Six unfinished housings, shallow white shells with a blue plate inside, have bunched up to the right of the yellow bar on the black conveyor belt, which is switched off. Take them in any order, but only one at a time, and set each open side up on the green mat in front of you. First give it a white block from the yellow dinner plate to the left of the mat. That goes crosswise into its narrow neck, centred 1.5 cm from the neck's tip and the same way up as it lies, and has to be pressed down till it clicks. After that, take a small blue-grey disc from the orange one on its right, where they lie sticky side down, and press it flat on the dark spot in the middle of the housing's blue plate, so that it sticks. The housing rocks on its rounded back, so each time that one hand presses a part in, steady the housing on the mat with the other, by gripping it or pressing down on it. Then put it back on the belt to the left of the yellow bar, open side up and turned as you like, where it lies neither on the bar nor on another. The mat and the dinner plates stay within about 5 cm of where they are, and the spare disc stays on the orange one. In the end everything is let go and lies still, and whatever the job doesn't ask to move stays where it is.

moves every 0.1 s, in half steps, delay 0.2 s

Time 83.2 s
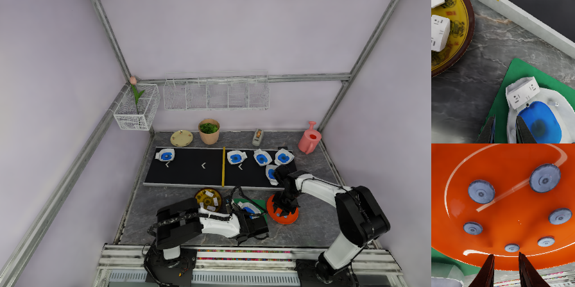C550 R568721320481596478581502442025 L518717321501575566590471532021

R508520486 L509518500
R508518486 L505514498497502501500
R507516488 L503510499
R506514489 L503504499
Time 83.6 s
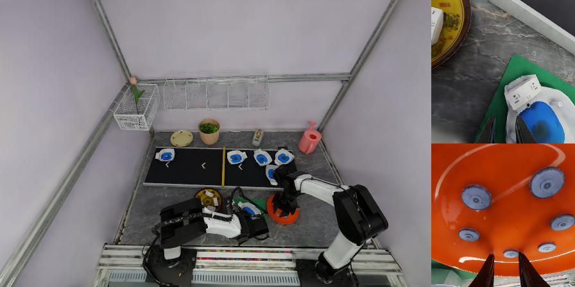C550 R568722320482596477581501442025 L519720322501575566590470532021

R507514488 L504502500
R506512489
R505510491
R504510493
